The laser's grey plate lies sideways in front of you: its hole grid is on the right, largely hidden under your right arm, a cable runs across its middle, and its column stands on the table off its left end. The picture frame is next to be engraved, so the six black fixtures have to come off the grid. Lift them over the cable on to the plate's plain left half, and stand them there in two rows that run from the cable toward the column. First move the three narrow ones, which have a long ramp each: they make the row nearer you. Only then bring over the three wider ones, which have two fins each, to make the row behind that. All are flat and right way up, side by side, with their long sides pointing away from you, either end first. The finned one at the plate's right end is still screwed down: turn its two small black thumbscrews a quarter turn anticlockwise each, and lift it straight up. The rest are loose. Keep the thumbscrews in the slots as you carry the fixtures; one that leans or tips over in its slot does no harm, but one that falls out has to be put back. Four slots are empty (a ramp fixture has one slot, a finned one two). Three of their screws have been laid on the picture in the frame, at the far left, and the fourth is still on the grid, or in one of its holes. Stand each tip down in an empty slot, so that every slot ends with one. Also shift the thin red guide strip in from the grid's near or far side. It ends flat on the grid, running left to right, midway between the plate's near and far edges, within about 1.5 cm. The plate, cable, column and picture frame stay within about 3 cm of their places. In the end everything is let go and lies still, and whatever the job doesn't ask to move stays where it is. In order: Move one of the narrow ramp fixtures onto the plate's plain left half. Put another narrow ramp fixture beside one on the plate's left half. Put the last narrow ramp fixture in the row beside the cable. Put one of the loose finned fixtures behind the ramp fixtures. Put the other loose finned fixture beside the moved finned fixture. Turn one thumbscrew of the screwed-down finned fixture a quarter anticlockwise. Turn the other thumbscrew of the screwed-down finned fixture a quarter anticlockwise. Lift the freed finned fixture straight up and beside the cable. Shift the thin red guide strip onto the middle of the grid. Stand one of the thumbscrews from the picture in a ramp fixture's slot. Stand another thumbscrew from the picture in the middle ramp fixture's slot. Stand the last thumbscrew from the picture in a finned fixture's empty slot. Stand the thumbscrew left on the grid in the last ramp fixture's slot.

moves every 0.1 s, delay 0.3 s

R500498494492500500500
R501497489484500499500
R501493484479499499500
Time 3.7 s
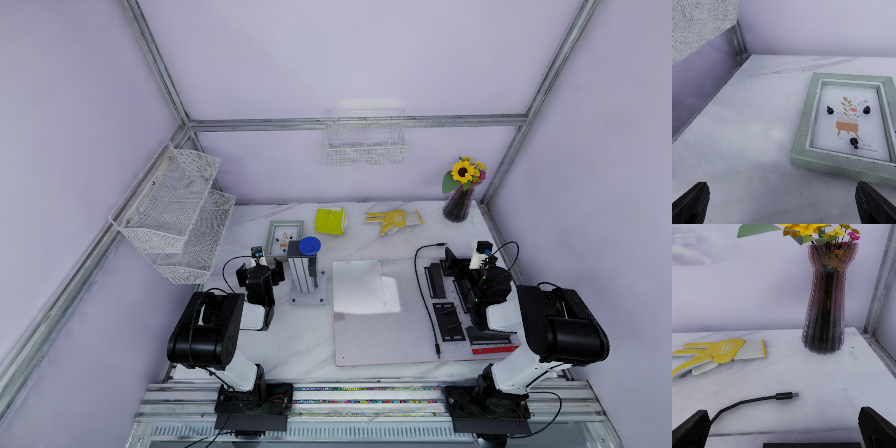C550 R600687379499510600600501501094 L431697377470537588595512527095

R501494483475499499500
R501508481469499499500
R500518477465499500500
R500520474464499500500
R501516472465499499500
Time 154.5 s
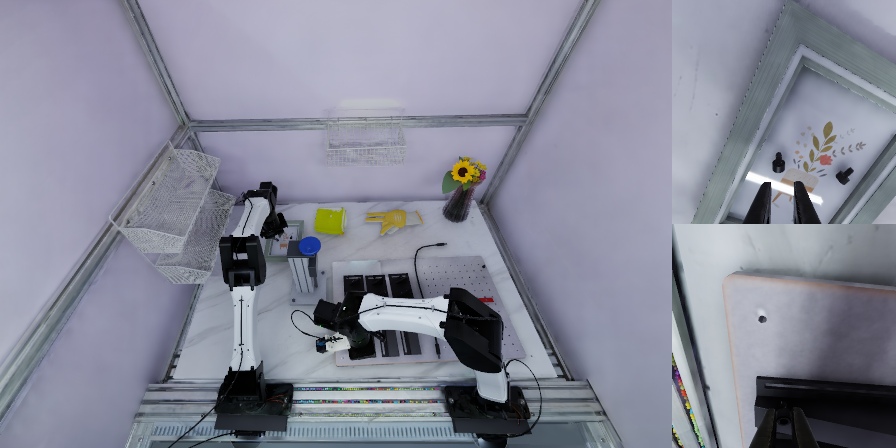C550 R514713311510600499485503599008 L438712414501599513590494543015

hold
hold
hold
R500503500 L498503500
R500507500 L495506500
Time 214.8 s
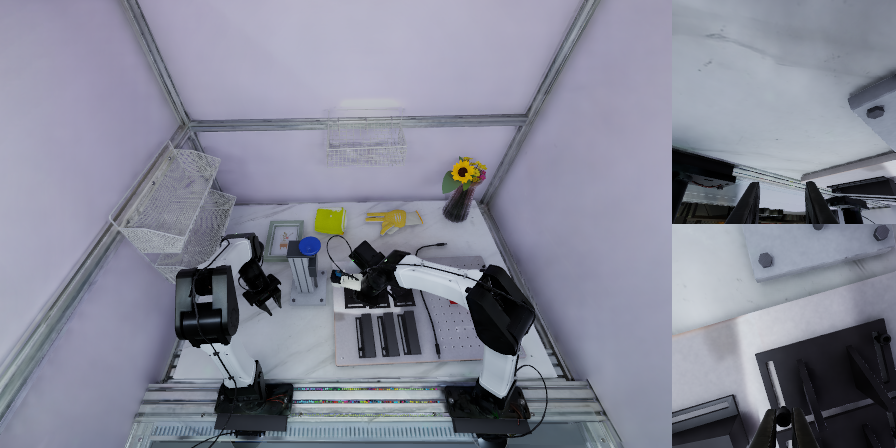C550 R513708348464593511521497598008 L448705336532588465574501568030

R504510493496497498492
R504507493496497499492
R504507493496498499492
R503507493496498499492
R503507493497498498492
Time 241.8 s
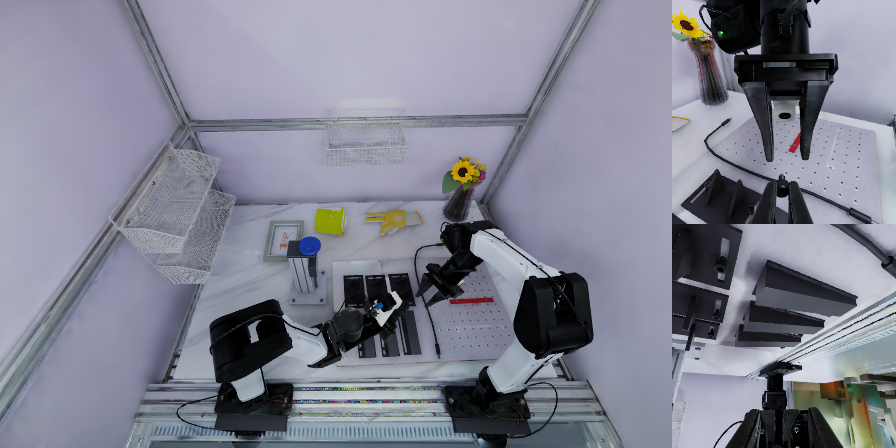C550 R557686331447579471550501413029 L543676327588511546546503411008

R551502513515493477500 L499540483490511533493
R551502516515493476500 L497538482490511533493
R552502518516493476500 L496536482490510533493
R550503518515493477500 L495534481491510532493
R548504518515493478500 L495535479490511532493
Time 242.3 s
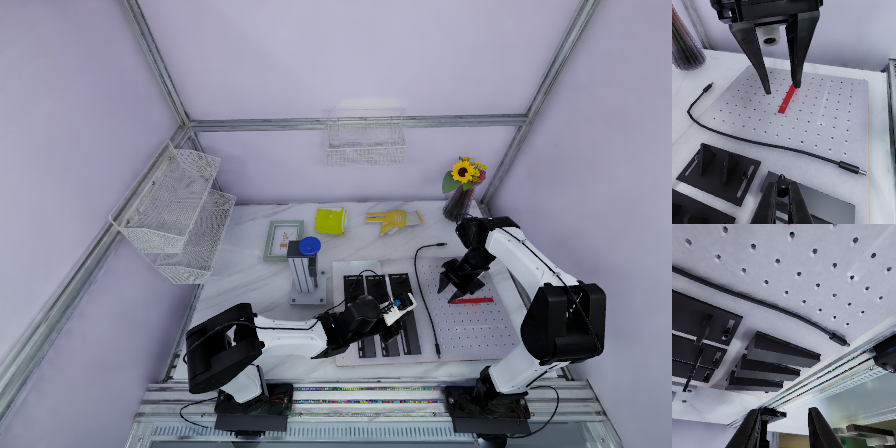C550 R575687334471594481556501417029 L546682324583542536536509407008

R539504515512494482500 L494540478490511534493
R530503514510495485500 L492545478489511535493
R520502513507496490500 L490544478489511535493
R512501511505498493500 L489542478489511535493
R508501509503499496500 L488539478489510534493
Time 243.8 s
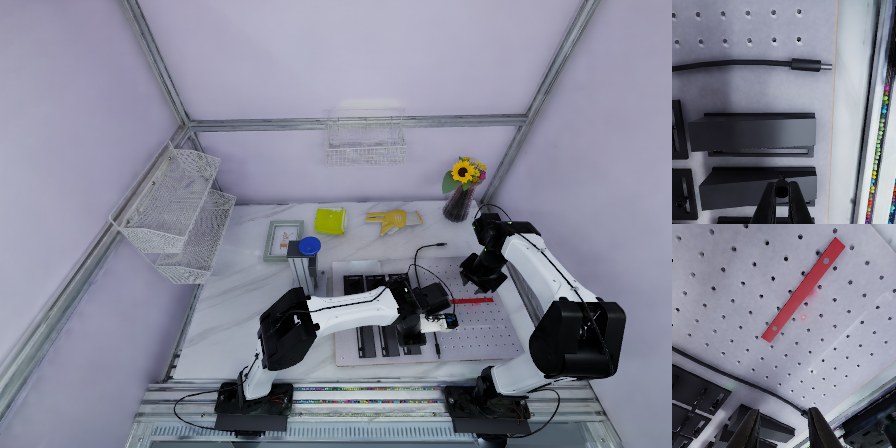C550 R595689341501600500564499423029 L549699314523597504500505400008

L491523491496502508493
L492521491496501508493
L492519492497501507493
L492519492496501507493
L492519492496501507493
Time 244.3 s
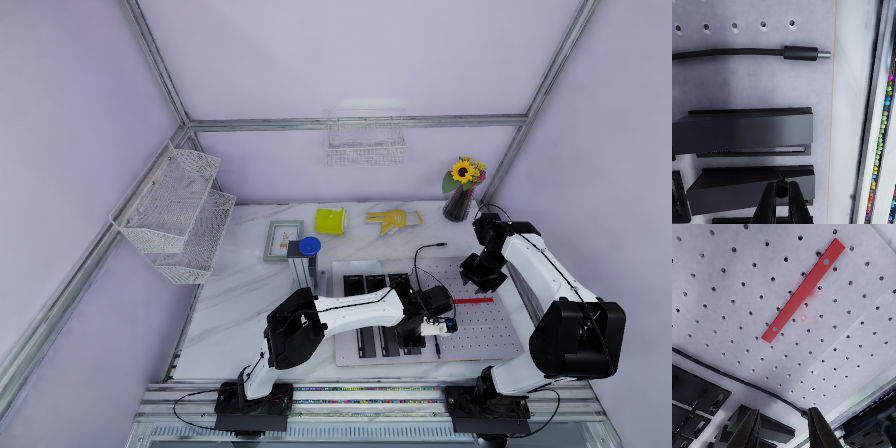C550 R595689341501600500564499423029 L549702313518598503498503400008

L492519491497501507493
L492517492497501507493
L493511493497501505493
L495505496498500503493
L497502499
L498501500
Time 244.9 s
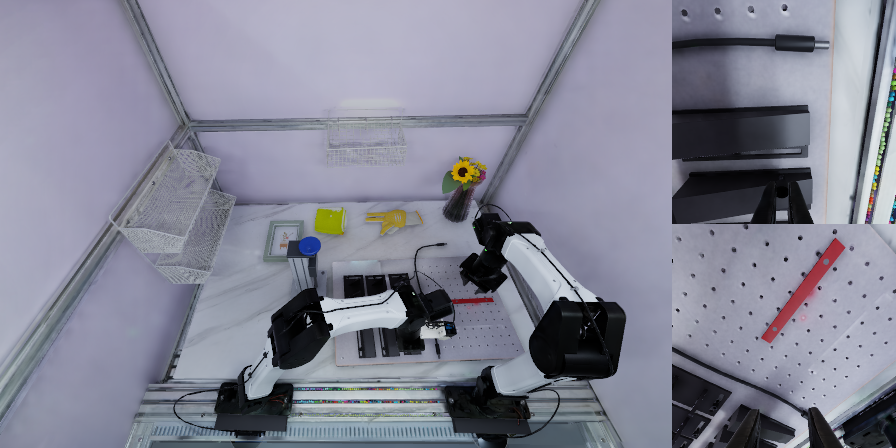C550 R595689341501600500564499423029 L547706311512599501497501400008

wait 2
L500505501
L502508501
L503511501
L504512502
L504511502
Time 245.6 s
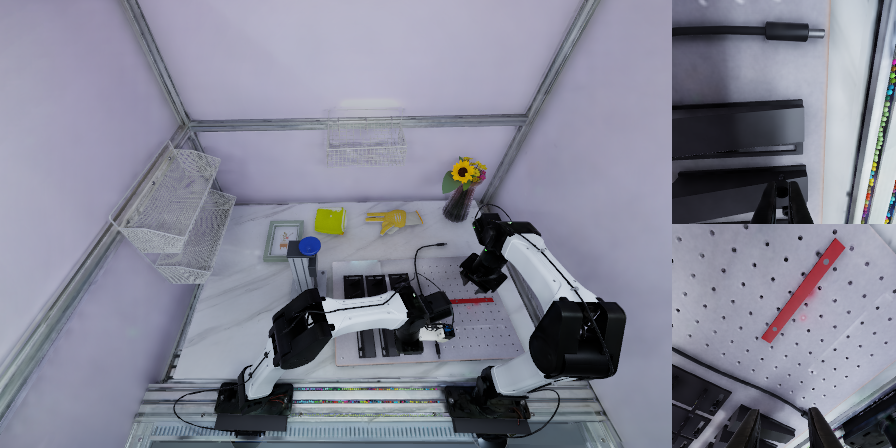C550 R595689341501600500564500423029 L546707311511599500496500400008

L504510502
L505508502
L505508502
L506508503
L505507502
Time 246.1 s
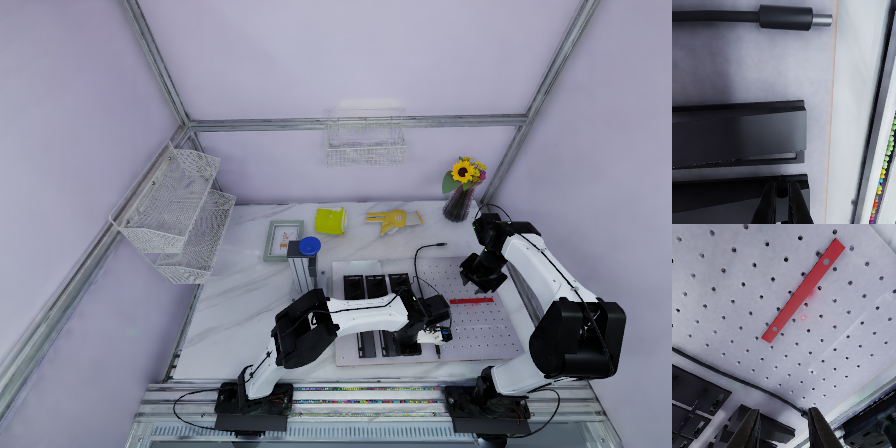C550 R595689341501600500564499423029 L546711311509600499496499400008

L505505502
L504502502
L505500502
L504500502
L504500502
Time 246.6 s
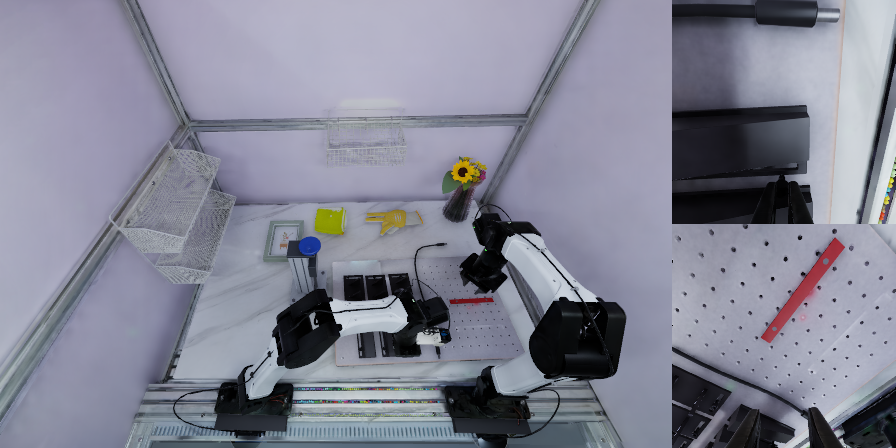C550 R595689341501600500564499423029 L546714311510600499496499400008

L503500502
L502501502
hold
hold
hold
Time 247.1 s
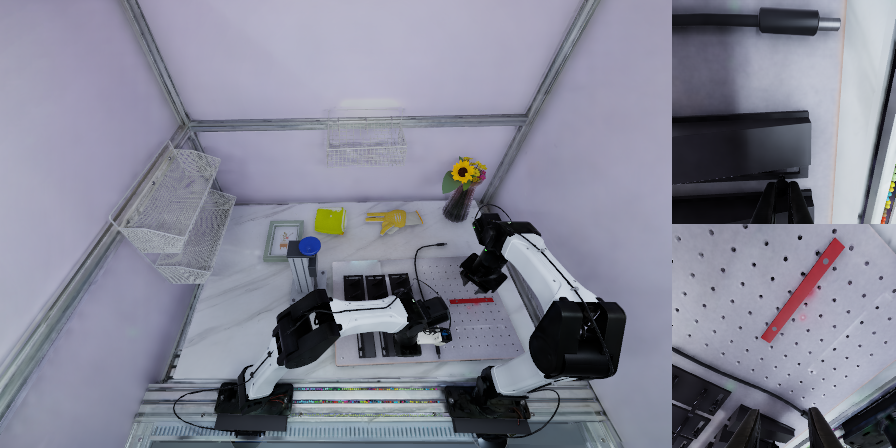C550 R595689341501600500564499423029 L547714311511599500496500400008

hold
hold
L500503500
L499506499500500501493
L499506500
L499504500
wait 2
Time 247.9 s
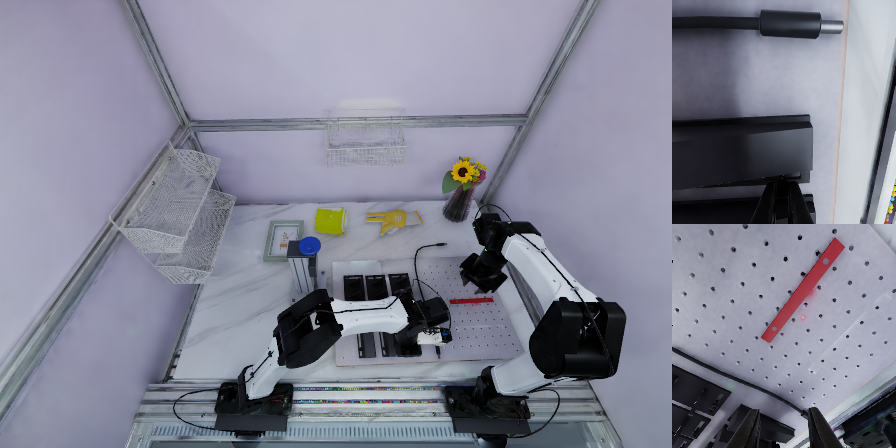C550 R595689341501600500564499423029 L547715311511599500496500400008

hold
hold
hold
L499501500
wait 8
L498500500
L498499500
L498499500
L498500499
L498501499
L498503500
L498503500
L498502500
L498502500
L498502500
L498502500
L498502499
L498502500
L498502500
L499501500
L500500500
L500500500500500501514
L500500500500500501509
L500500500500500501506
L501496501
L501493501
L501493501
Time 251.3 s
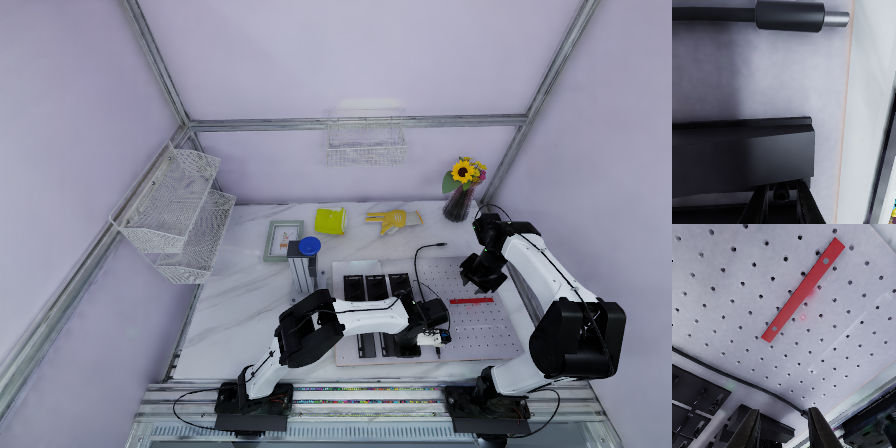C550 R595689341501600500564499423029 L547716311510600499496500400018

L502493501
L503491501
L504488501501500497500
L505484502501500496500
L504481501501500495500
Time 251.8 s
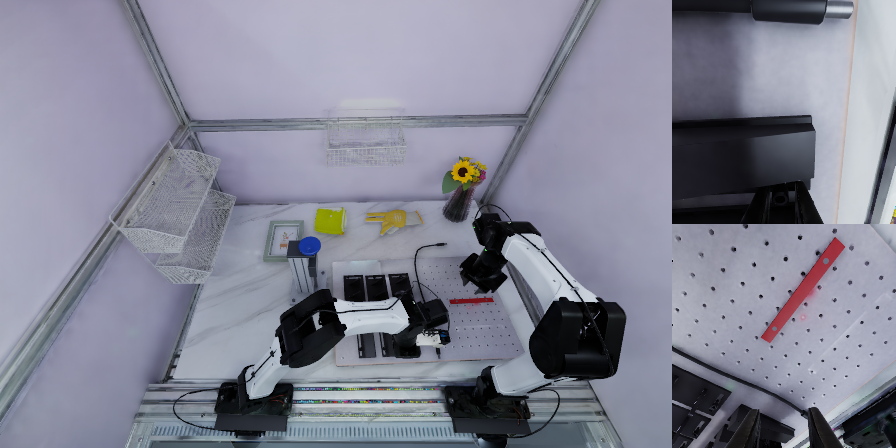C550 R595689341501600500564499423029 L546716311509600499496499400017

L496467500501499494500
L489453499501499494500
L471445496501498494514
L456447493500497495514
L448460493499496497508
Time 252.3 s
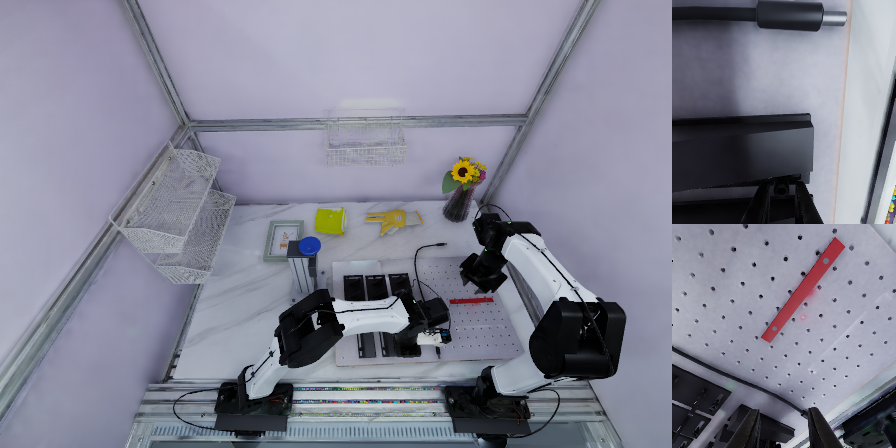C550 R595689341501600500564499423029 L546711311511599500496500400017

L451469494499496497500
L458475494499496497500
L471483495498497498500
L475484495498497498500
L477486496498498498500
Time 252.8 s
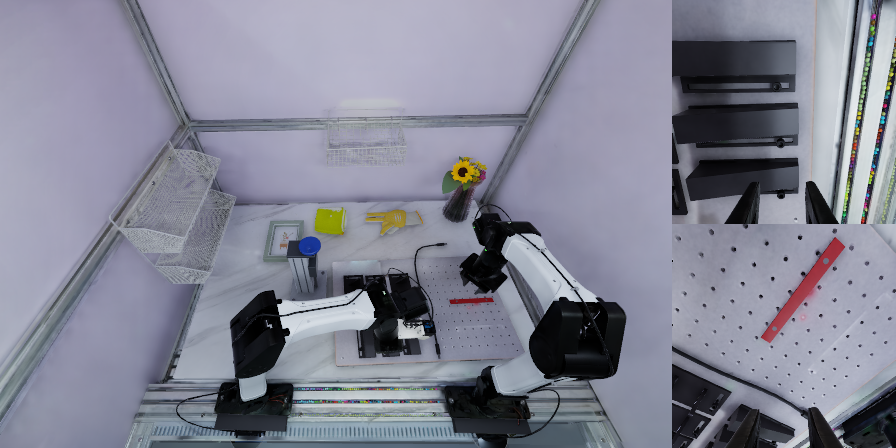C550 R595689341501600500564499423029 L531696309516599502500502400030

L474486495498498498500
L477485495498498497500
L482487495499499497500
L486491495
L488493496
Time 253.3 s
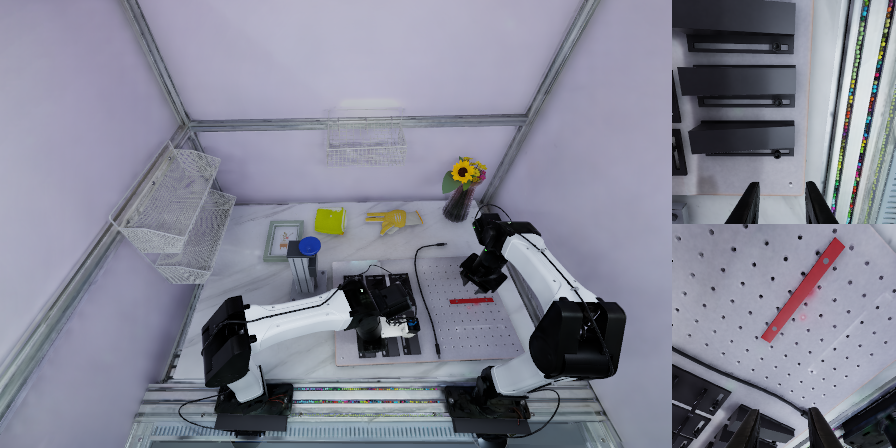C550 R595689341501600500564499423029 L521689308518598502503502400030

L488494497498499498500
L488493497
L488493496
L489493496
L491495496
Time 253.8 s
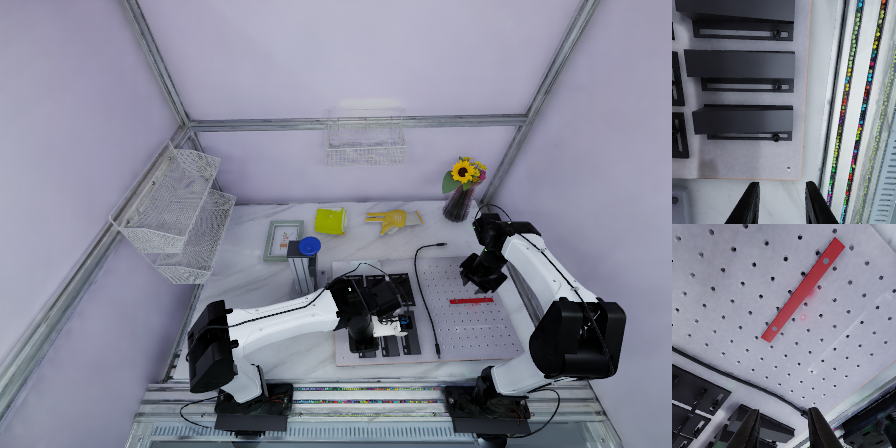C550 R595689341501600500564499423029 L517687308518598502504502400030

L493496497
L496498497
L497498497
L497498497
L497498497
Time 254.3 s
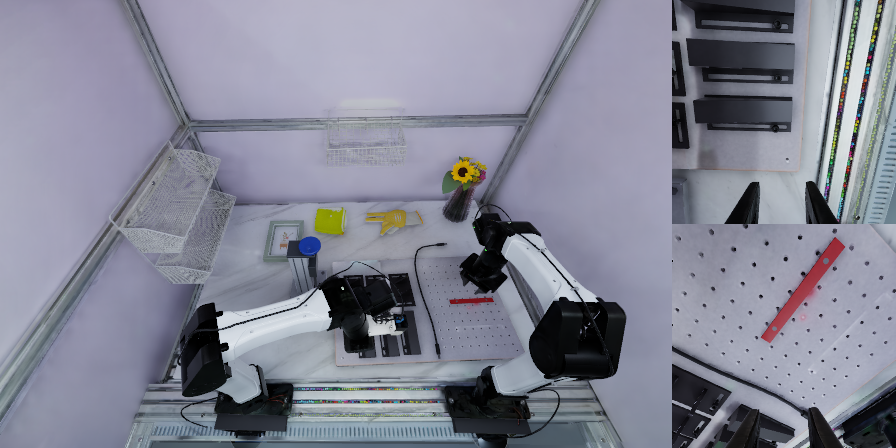C550 R595689341501600500564499423029 L515686307519598502505501400030

L498498498
L499498499
hold
hold
hold
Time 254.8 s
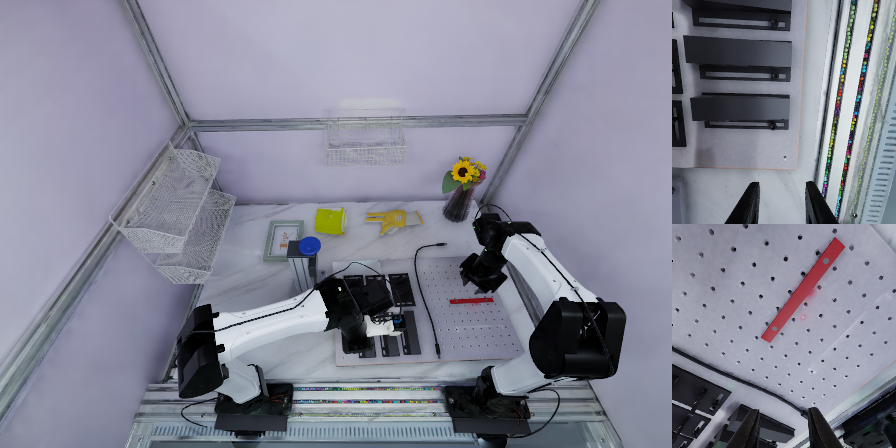C550 R595689341501600500564499423029 L514685307520598501505500400030

hold
hold
hold
hold
hold
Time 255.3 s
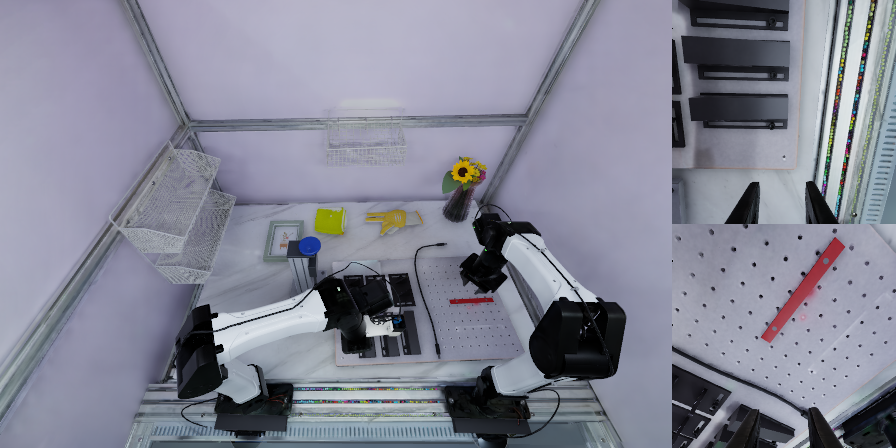C550 R595689341501600500564499423029 L513685306520598501504500400030

hold
hold
hold
hold
hold
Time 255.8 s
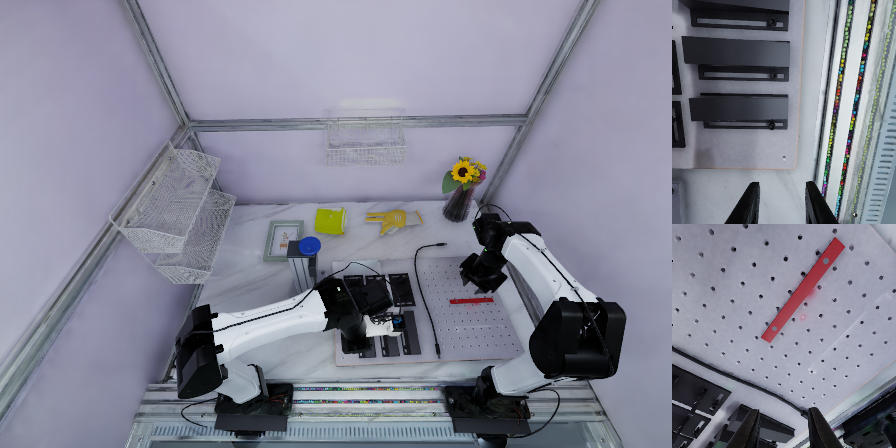C550 R595689341501600500564499423029 L514685307520598501504500400030

hold
hold
hold
hold
hold
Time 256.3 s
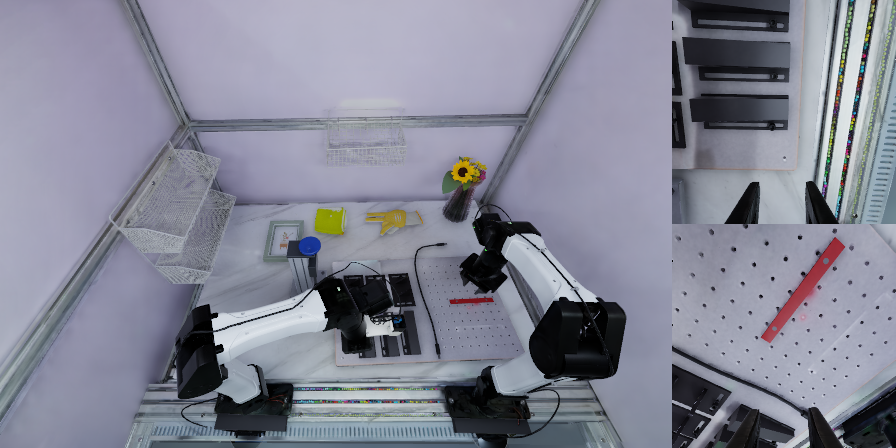C550 R595689341501600500564499423029 L514685307520598501504500400030

done
